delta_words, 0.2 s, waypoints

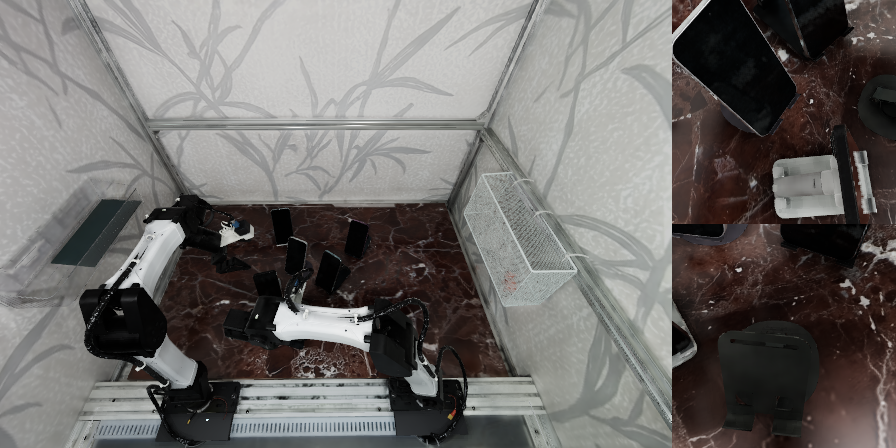R -109 739 297, 14 82 56, 96 3 -28, 71. L -263 672 456, 68 72 15, 17 5 -98, 93. Camera 890, 0 76 64, 100 0 0

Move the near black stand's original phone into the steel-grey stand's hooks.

R left 8 down 9 near 8 tipnear 2 close 15 L left 6 near 10 tipnear 3 cw 4 tipright 3 open 1
